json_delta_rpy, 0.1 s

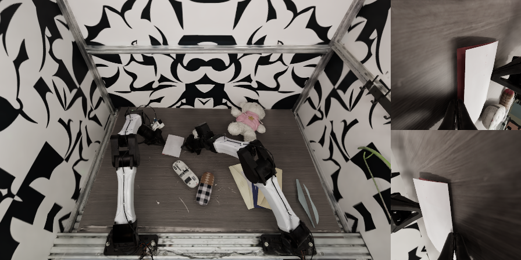R 464 120 11, 23 73 -64, -20 -61 -77, 0. L 484 229 12, -9 -67 -74, -16 -72 67, 0. Camera -123 66 904, 62 -1 -78, 0 -100 1

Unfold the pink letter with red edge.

{"right": {"position": {"x": 0.2, "y": -0.7, "z": 1.1}}, "left": {"position": {"x": -1.2, "y": -7.4, "z": -0.4}, "rotation": {"roll": 1.4, "pitch": 0.2, "yaw": 0.1}}}
